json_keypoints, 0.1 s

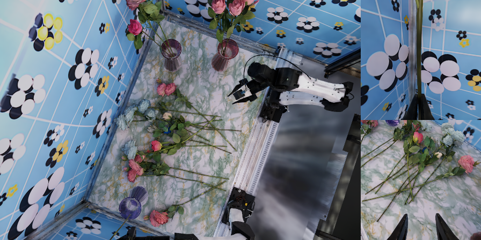R 242 -193 235, 49 58 -65, 77 -64 1, 35. L 493 445 532, 93 38 4, 37 -93 6, 4. Camera 405 40 1210, 2 -6 -100, -93 -36 0
{"right": {"points": [182.9, -262.5, 312.7, 220.8, -175.2, 234.5, 263.3, -210.8, 235.0]}, "left": {"points": [382.0, 399.6, 527.1, 497.6, 433.7, 532.5, 488.8, 455.6, 531.2]}}

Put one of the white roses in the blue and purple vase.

{"right": {"points": [182.8, -262.4, 312.6, 220.5, -174.8, 234.6, 263.2, -210.6, 235.0]}, "left": {"points": [393.8, 404.1, 516.6, 509.5, 436.7, 522.0, 502.6, 455.4, 520.9]}}
